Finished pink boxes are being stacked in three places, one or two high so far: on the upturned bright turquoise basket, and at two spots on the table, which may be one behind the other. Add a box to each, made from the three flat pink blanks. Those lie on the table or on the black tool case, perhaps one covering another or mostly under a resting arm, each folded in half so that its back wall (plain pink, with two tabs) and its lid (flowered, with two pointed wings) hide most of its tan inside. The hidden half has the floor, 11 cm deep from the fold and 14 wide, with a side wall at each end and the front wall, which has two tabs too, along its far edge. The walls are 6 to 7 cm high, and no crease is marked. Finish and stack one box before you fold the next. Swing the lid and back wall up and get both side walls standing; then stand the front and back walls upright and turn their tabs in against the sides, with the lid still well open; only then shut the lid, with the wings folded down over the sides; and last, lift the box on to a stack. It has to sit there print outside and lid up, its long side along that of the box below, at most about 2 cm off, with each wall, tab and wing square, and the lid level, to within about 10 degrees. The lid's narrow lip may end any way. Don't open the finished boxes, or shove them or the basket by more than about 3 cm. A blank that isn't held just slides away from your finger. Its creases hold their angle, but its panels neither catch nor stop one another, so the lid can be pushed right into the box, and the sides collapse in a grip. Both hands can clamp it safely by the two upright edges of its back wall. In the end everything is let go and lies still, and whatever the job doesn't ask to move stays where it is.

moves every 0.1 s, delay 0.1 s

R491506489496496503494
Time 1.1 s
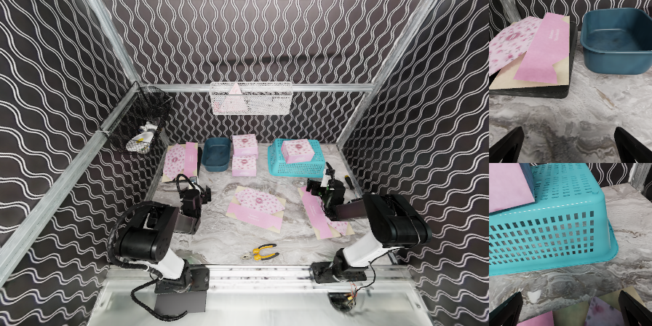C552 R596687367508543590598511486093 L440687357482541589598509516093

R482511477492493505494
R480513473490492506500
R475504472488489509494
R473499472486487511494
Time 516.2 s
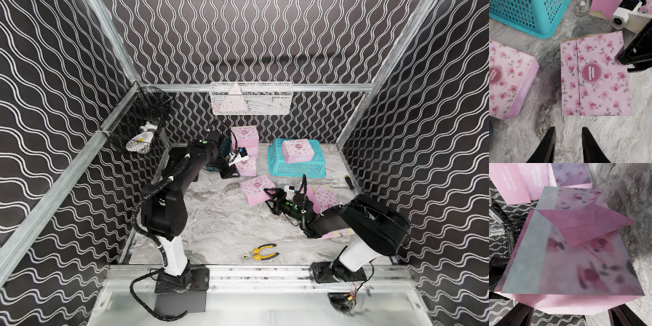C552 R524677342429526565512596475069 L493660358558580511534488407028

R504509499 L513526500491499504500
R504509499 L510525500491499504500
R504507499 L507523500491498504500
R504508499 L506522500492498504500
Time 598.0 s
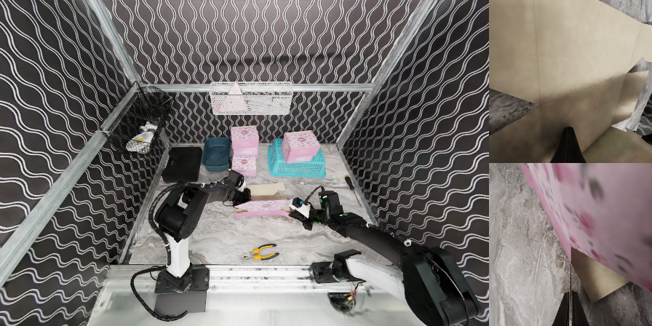C552 R551687320428561532540499592002 L511700340564576508576435511000

R500502497510500501499 L498504498
R500501499506500500521 L497504498
R500501500504500500521 L497503498
R499499501504500500515 L498503498
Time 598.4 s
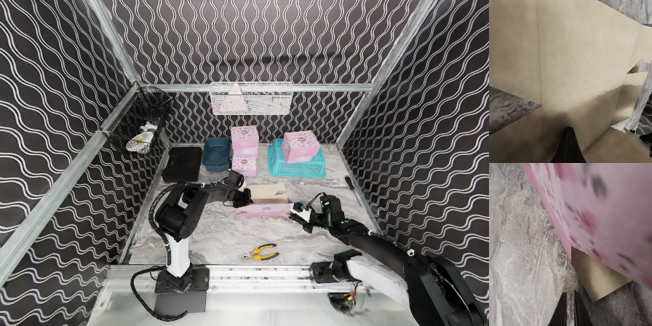C552 R551688319428559536539493592014 L512700340564576508575435511000

R499499501504500501500 L498503497
R499498501504499501500 L498503498
R499498501504500501500 L498503498
R509493493504500502500 L499503498
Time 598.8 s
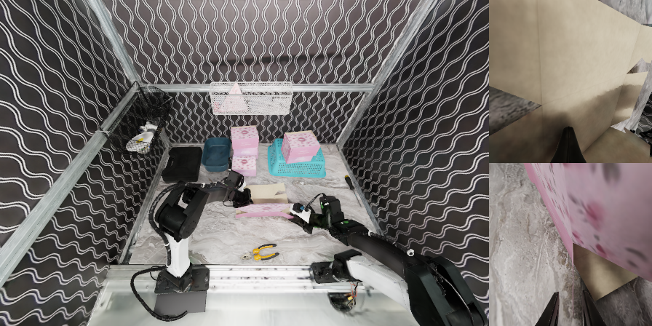C552 R551689318428560536539492592022 L512700340564576508575435511000

R520491483503500502500 L498503498
R520492482 L498503498
R522493479498497500500 L498503498
R523492477494495500500 L498503498
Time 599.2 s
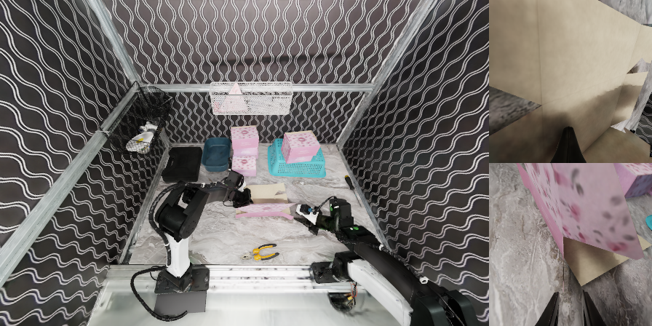C552 R557684317429556544543484589022 L512700340564576508575435511000

R527492486488499501500 L498502498
R526488497485502502500 L499503498
R522492498480504503500 L499502498
R520495495478507503500 L498503498
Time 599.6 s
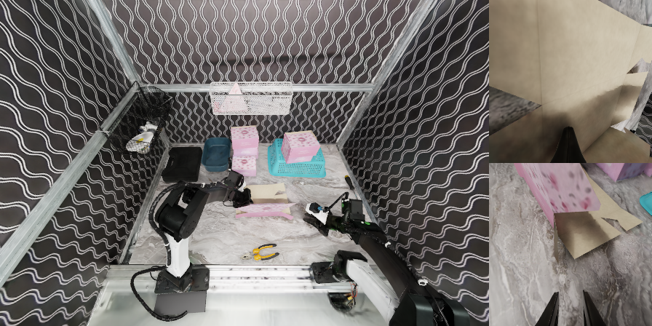C552 R568683316433562542549494587022 L512700340564576508575435511000

R515495504478509502500 L499502498
R511496515478510502500 L499503498
R508500523477513501506 L498503498
R505504525476515500506 L499502498
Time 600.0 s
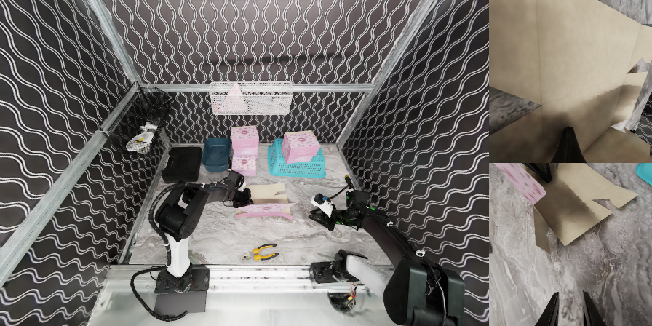C552 R573683320436569534557513581023 L512700340564576508575435511000

R503505523476517499500 L498502498
R504502527478518499500 L499503498
R500503527477519499500 L499502498
R496504524476519498500 L499502498
